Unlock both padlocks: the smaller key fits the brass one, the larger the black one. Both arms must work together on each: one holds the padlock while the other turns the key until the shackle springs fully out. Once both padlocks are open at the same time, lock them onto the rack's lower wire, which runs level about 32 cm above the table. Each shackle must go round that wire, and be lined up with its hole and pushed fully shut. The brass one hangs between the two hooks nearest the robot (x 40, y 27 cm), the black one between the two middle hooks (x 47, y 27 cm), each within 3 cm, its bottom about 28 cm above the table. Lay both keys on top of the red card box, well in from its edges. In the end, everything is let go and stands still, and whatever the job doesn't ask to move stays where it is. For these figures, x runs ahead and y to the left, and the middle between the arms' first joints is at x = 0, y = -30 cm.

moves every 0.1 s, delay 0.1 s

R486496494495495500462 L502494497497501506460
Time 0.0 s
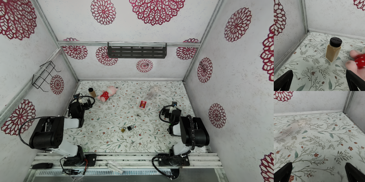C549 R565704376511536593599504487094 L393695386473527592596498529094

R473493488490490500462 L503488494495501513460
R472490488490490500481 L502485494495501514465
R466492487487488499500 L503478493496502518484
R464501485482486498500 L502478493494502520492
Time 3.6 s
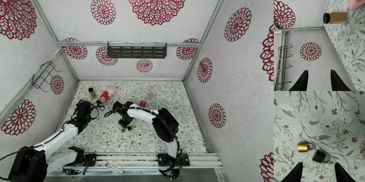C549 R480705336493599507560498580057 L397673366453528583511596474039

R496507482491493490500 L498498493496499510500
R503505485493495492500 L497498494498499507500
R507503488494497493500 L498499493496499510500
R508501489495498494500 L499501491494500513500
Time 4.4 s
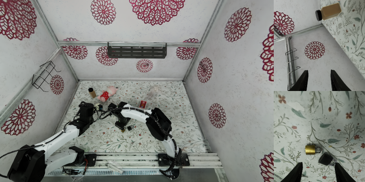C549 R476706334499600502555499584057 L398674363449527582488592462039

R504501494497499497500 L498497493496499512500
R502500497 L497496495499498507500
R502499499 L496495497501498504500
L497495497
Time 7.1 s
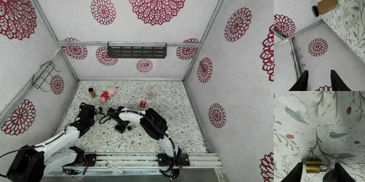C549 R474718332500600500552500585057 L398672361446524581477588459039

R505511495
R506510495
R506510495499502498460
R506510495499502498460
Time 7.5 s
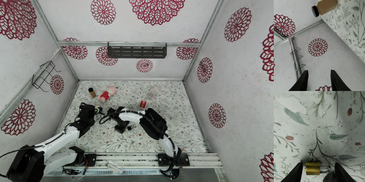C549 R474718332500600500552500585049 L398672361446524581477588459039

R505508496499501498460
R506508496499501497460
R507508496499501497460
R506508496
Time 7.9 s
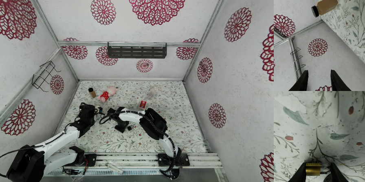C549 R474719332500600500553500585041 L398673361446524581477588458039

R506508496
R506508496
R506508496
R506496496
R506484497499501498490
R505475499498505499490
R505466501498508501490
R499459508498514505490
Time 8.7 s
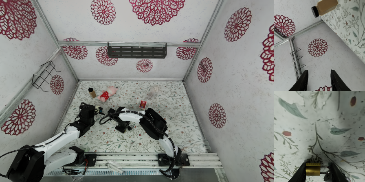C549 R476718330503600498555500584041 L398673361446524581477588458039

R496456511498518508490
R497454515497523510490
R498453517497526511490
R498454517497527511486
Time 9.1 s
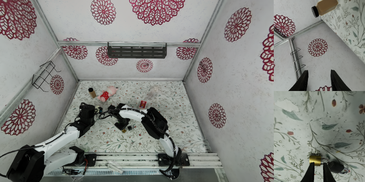C549 R475712332500600494567505574007 L398673361446524581477588458039

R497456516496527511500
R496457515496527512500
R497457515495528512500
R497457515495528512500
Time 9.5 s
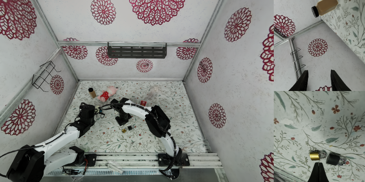C549 R473705337492599490584512553000 L398673361446524581477588458039

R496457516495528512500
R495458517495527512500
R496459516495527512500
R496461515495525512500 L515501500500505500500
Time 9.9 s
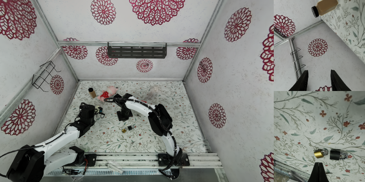C549 R472699342482598487594521528000 L398673361446524581477588458039

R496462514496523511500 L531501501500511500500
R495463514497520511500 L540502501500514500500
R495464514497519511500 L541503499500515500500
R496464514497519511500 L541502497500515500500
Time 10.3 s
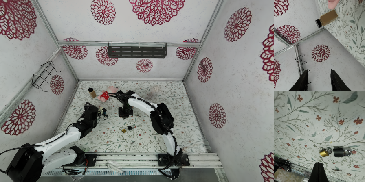C549 R471695346475596485596526505000 L407673361456524587472588461039

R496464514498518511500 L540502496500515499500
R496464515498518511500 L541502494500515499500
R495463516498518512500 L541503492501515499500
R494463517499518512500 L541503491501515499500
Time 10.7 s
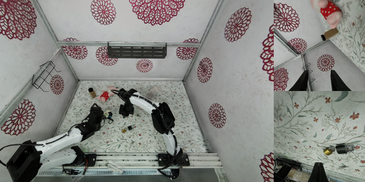C549 R471693349470594483595528486000 L421674361472525593465587466039

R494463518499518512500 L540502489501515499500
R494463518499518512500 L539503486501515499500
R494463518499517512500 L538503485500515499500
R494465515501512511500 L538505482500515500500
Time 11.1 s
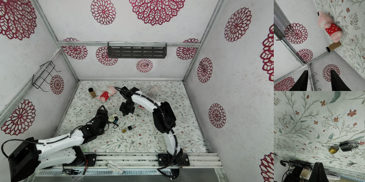C549 R471691353463592483590530468000 L434674358490524596460588474039

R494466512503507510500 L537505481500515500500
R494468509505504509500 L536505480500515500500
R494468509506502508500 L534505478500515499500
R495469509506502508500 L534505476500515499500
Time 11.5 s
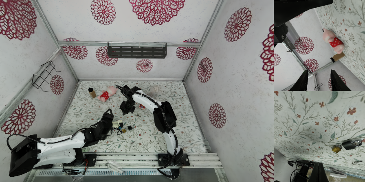C549 R471690354460590483586531460000 L447674352507525597456588481039

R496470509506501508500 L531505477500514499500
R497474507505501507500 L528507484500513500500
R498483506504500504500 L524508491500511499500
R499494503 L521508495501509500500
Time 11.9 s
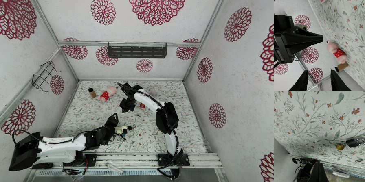C549 R470683356455588488584538460000 L458675346522525594454588488039

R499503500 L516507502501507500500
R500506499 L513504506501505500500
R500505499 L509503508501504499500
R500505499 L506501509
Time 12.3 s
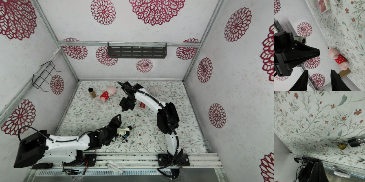C549 R469681357453588490583540461000 L464678347528526592452587490039

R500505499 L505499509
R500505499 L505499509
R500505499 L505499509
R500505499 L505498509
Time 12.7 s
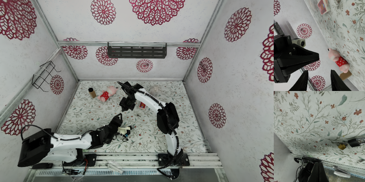C549 R469681357453588490583540461000 L465680349529526592452587490039

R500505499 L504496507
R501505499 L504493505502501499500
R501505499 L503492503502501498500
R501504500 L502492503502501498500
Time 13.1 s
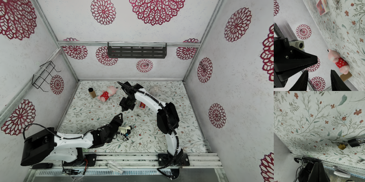C549 R469681357453588490583539461000 L465681350530527592452587490039

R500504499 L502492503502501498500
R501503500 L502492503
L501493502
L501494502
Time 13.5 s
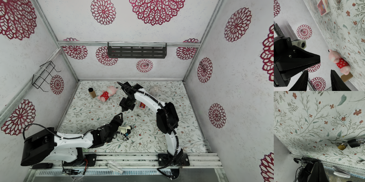C549 R469682357454588489583539461000 L466681351531526592452587491039

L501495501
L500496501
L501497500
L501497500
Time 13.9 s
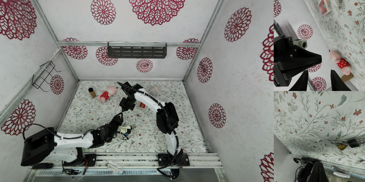C549 R469682357454588489584539461000 L466680351531525592452587492039

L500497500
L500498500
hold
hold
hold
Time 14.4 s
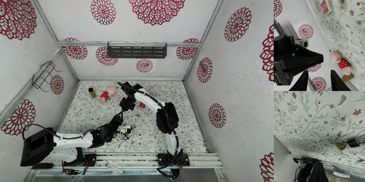C549 R469682357454588489584538461000 L466679351531525592453588492039

R500500500500501500540 L491497492500497500500
R500500500500501500540 L483493484500495500500
R500502496503495498537 L468492486500490501500
R500505492505490497514 L456497492499485503500
R501505493505490497507 L460509498497486506500
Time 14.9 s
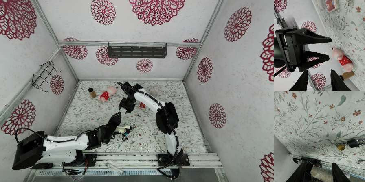C549 R470682357455589489584538463049 L463672348530520593459591493039

R501506491505489496500 L456515504496484508500
R502506490505488495500 L452516509496482508500
R502507489505487495500 L449512511497480507500
R502508489505487495500 L448510511497480506500
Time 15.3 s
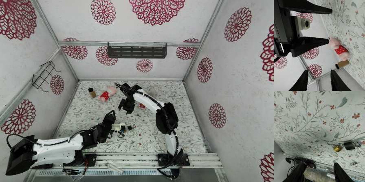C549 R470683354459591489589537474053 L451671349516521596460591487039

R502509489506486494500 L448511511497480506500
R503509489506486494500 L449510511496481506500
R503510489505486494500 L450510510497481505500
R503511490505486494500 L451510509496481505500
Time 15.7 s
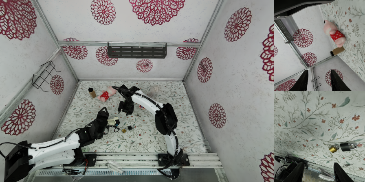C549 R470685350464593489593534488053 L437670354496522597463590478039

R503511490505486494500 L453510509497482504500
R503513490505486494500 L453510509497482504500
R503514489505485494500 L453509510497482504500
R503514490504486494500 L456510509497483504500
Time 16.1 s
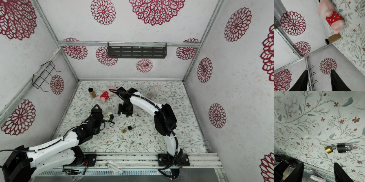C549 R470688347470595490595530502053 L422670357477523595467590471039

R503514490505485494500 L457511510497483504500
R503515490505485494500 L459511511497484503500
R503516490504485493500 L461510512497484502500
R502518490505483493500 L476508508498490502500
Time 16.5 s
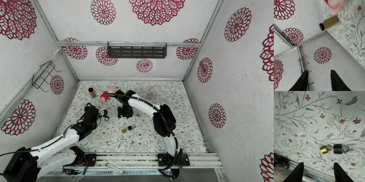C549 R471692343476597490595525517053 L407671360458523587473589463039

R502520490506481493500 L491505505498496501500
R503523488506480492500 L500503502
R502525488506479492500 L501503501
R501526489507478493500 L500504501
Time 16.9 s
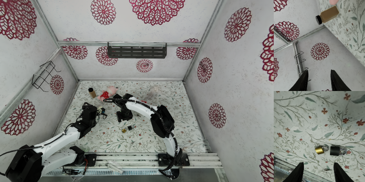C549 R473697339485598491592517536053 L403672361452524585475589461039

R501526490507478493500 L500504501
R501525491506479493500 L500504501
R500522493506481494500 L500503500
R501520494505484495500
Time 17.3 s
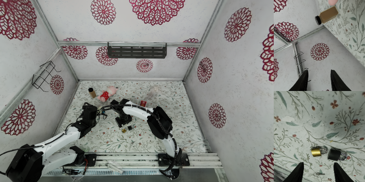C549 R474704334493600494583509555053 L403673361452524584475588460039

R502514497503489496500
R501512498503491496500
R501511498502492497500
R501512496502492496500
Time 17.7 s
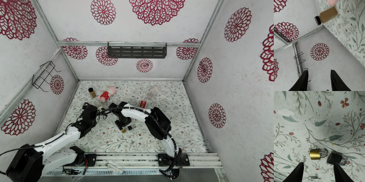C549 R475708333497600496576505565053 L403673361452524584475588460039

R501513494502492496500
R502514494502492496500
R502514494501492496500
R502510497501494497500
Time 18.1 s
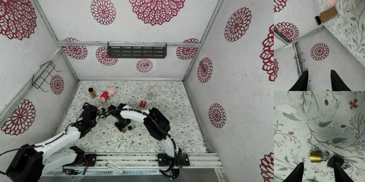C549 R475711331499600498571502571053 L403673361452524584475588460039

R502507498501497498500
R502505499
R502504498
R502503498
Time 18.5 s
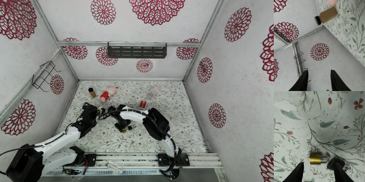C549 R475712331500600498569501573053 L403673361452524584475588460039

R502503498
R502503498
R501502499
hold
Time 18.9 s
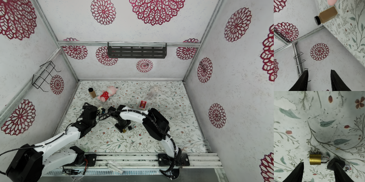C549 R475713331501600499568500573053 L403673361452524584474588460039

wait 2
R500505500
R500509500
R500512501
R500513501
R499512501
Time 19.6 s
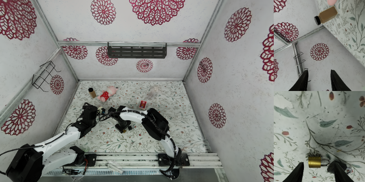C549 R476715331502600498568500573053 L403673361452525584474588460039

R499510501
R499508501
R501507500
R502505499
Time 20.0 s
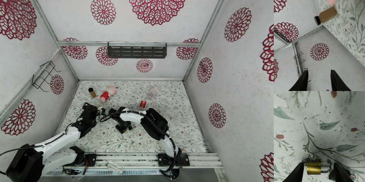C549 R476718331501600499568500573053 L403673361452525584474588460039

R503503498
R504501497
R506501496
R505501496
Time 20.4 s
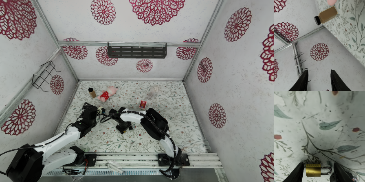C549 R476719330501600499568500573053 L403673361452525584474588460039

R505501496
R505501496
R505501496
R505501496
R505501496
R505501496
R505501496
R505500496
R506498495499499498500
R506498495
R506499495
R506499495
R506499495
R506499495
R506499495
R506499495
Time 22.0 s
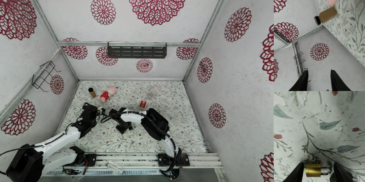C549 R476719330500600500568500573053 L403673361452525584474588460039

R505499496
R505499497
R505499497
R505497497
R505495497
R504495498
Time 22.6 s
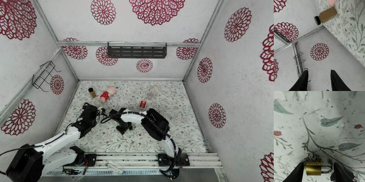C549 R477719329501600499567500574053 L403673361452525584474588460039

R502496499
R501497500
R500498501
R499498502
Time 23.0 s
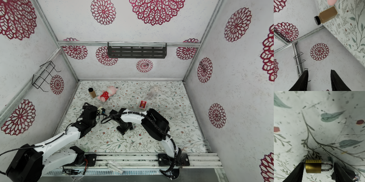C549 R478719329503600498567500574053 L403673361452525584474588460039

R499498502
R499498502
R499498502
R499498502
R499498502
R499498502
R499498502
R499498501
R498498501
R498498501
R499498501
R498498501
R497498501
R497499501
R497499502
R497499502
R497499502
R497499501
R497499501
R497499501
R498499502
R498499502
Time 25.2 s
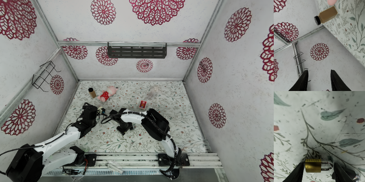C549 R478719328503600498567499574053 L403673361452524584474588460039

R498499501
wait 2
R498499501
R498499502
R498499502500500501460
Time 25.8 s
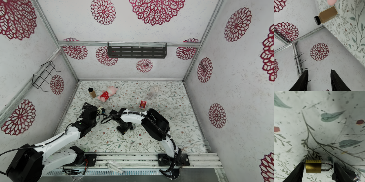C549 R478719329502600498567500574053 L403673361452524584474588460039

R498499502500500501460
R497499501500500501460
R497499501500500500460
R498499501500500500460
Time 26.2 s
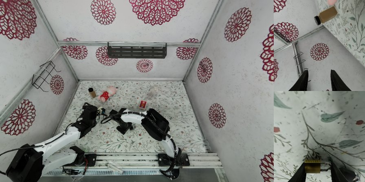C549 R478719329502600499567499574041 L403673361452524584474588460039

R498499501
hold
hold
hold
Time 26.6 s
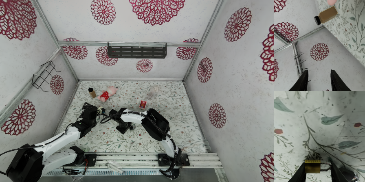C549 R477719329501600499567500574041 L403673361452524584474588460039

R501490500
R502479500499502500490
R501472503499505501490
R501468504498509503490
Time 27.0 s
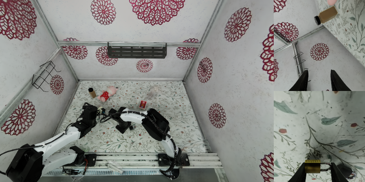C549 R476716330502600499567500574041 L403673361452524584474588460039

R502467507497515505490
R503468510495519506490
R503470511494523507490
R501472512493524508490
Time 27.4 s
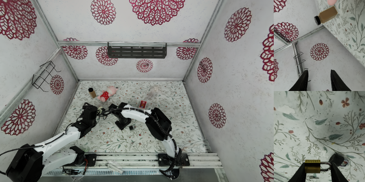C549 R475707333497600498576504565041 L403673361452524584474588460039

R500474511492525509490
R499474511492526509490
R498474511492526510490
R497473511492526510490
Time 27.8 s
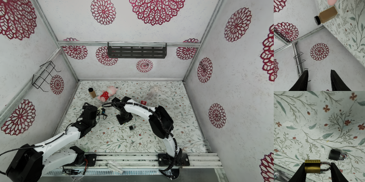C549 R474700338489599494589512544041 L403673361452524584474588460039

R496474511491525511490
R495475512491525511490
R495476513491525511490
R495477513491525511490
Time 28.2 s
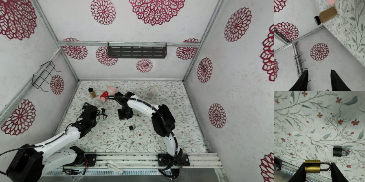C549 R473694343480597491596522519041 L403673361452524584474588460039

R495477513490525511490
R494478514490525511490
R494480513490523511490 L516500500500506500500
R494482512491522511490 L531501500500512500500
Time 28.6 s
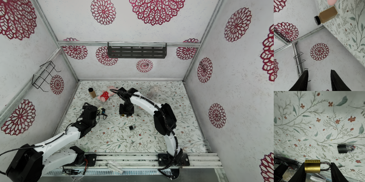C549 R472689349470595489595529493041 L403673361452524584474588460039

R494485510492518510490 L538502499500514500500
R492484511493517510490 L541502497500515500500
R492484513493517511490 L542503496500516500500
R492483514494516511490 L540503495500515500500
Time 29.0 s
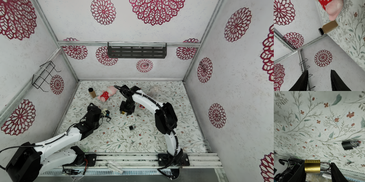C549 R471686353463592487591532473041 L414673361465524590469588464039

R492486511497511509490 L540504493500515500500
R493487508499506507490 L542504491500516500500
R492488505501503507490 L540504490500515500500
R493489504501502506490 L540504487500516500500
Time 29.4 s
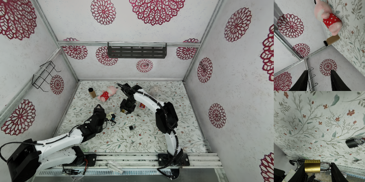C549 R471685355459590487586534461041 L427673359480524595463588470039

R494491504501501506490 L540505485500516500500
R495491503501500505490 L538504485500515499500
R496492503502500505490 L537506482500516500500
R497493503502500503490 L537506480500516500500
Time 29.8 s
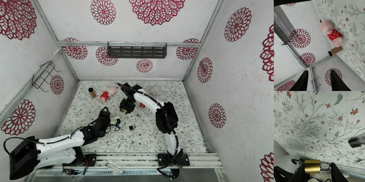C549 R470684356456589487585536461041 L440674355496524597458588477039

R499495502 L536506480500516500500
L535509478499516501500
L534510477499516501500
R501502500 L529510479499515501500
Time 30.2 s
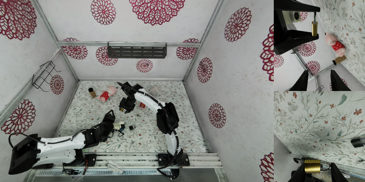C549 R469682356454588489583539461041 L451674350512523597456588484039

R501502500 L527511486499514501500
R501502500 L525512492499513502500
R501502500 L524512494499512502500
L519510500499509501500
